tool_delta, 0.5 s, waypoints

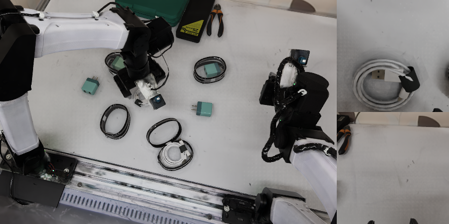R 287 571 371, 14 42 90, 99 0 -15, 28. L -81 651 384, -1 100 0, -85 0 -52, 82. Camera 698, 0 90 43, 100 0 0

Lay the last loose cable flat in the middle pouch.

R500500500500500501501 L506498532499500500501
